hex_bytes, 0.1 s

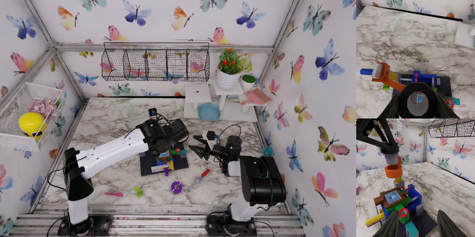R 81 711 440, -91 5 41, 41 0 91, 52. L -88 635 435, -21 68 70, 96 2 27, 46. Camera 881, 1 77 63, 100 -1 0

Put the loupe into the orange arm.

8008008008008008007607DE81381A80E80C800FF6
